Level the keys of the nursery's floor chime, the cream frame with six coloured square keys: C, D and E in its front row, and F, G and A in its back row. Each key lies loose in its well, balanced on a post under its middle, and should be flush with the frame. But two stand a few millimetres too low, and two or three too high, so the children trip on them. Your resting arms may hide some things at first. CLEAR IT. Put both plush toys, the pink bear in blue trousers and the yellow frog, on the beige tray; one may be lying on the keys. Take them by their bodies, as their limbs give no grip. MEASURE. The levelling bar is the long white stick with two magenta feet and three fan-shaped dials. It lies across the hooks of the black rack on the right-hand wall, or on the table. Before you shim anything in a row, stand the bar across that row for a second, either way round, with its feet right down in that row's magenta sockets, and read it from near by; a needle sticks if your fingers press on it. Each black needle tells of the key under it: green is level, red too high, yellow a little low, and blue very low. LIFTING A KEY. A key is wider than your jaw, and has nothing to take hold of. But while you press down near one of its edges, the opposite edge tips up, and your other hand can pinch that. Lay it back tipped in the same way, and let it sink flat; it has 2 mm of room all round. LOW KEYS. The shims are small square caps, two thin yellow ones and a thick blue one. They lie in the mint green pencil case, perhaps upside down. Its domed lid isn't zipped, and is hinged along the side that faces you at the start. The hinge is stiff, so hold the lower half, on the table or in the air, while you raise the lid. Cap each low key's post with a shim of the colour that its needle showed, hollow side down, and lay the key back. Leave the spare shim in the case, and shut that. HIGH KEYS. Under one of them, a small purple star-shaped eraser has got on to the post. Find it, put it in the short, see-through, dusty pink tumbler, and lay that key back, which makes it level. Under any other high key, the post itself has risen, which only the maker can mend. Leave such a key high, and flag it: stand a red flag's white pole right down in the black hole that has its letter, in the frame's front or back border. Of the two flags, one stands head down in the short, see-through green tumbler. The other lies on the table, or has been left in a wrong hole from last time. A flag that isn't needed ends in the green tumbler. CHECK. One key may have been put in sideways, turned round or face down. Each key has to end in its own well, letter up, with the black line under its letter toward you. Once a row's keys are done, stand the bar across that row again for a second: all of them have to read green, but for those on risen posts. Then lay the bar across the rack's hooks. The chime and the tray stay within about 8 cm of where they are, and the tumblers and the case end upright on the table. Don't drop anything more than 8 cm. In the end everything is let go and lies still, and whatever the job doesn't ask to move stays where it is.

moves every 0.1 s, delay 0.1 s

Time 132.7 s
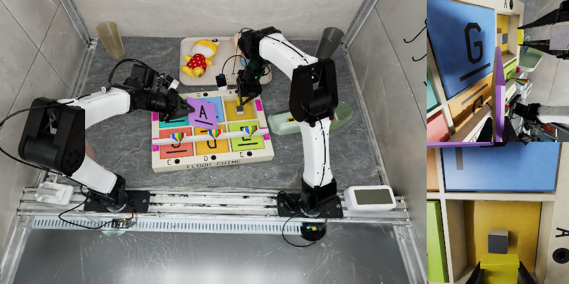C563 R527693389479596483487514598030 L484680369584554509553416506008

R503510500496500499490
R503512500495501499490
R504515499494501499490
R503517498493500499490
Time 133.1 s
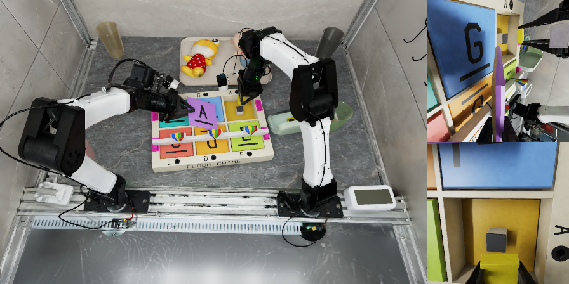C563 R528694389479596483488515598030 L484680369584554509553416506008

R502517498492500500490
R501515498493500500490
R499511498494500500490
R498507497495500501490
